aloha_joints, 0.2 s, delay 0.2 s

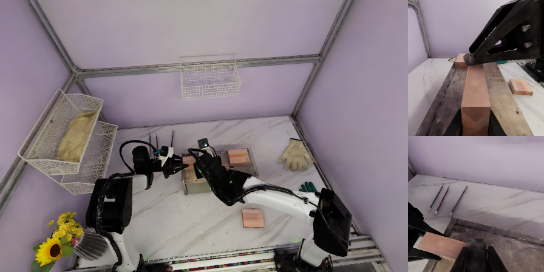R joints 53 100 76 -8 33 18, 368 43 231, 86 25 -44, 28 -96 0, 22. L joints -4 113 54 50 86 9, 375 113 180, 1 -100 -2, -100 -1 -1, 21. Camera -50 55 882, 63 -4 -78, -8 -100 -2
[-0.067, 1.975, 0.949, 0.870, 1.494, 0.161, 0.22, 0.917, 1.738, 1.329, -0.133, 0.576, 0.318, 0.24]

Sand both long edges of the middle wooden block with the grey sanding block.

[-0.067, 1.975, 0.949, 0.870, 1.493, 0.157, 0.00, 0.911, 1.736, 1.328, -0.142, 0.593, 0.321, 0.00]
